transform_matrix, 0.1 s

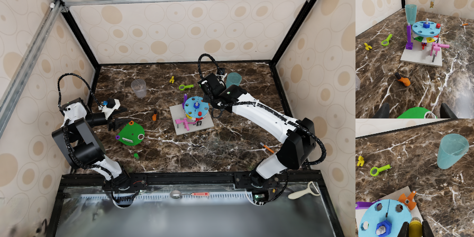R 354 -118 217, 70 -11 -71, -19 -98 -4, 17. L 268 288 181, 35 -85 -38, -92 -38 0, 58. Camera -150 43 923, 47 1 -88, -2 -100 -2
right matrix: 0.688 -0.190 0.700 0.354 -0.163 -0.981 -0.106 -0.118 0.707 -0.041 -0.706 0.217; gripper: 0.017
left matrix: 0.150 -0.924 0.352 0.268 -0.352 -0.382 -0.854 0.288 0.924 0.004 -0.382 0.181; gripper: 0.058

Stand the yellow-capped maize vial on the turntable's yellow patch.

right matrix: 0.693 -0.204 0.691 0.337 -0.147 -0.979 -0.141 -0.091 0.706 -0.004 -0.709 0.216; gripper: 0.000
left matrix: 0.150 -0.924 0.352 0.268 -0.351 -0.382 -0.855 0.288 0.924 0.005 -0.382 0.181; gripper: 0.059
